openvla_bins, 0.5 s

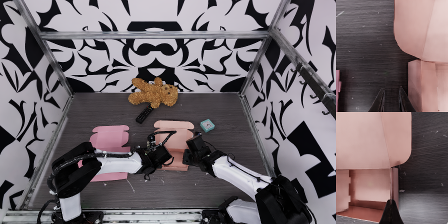R 100 213 864, -22 16 96, 96 21 18, 1. L -79 227 904, -2 6 100, 100 3 2, 22. Camera 878, 1 -63 -78

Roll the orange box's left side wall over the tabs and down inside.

128 128 128 128 128 128 0 120 107 103 118 149 114 107
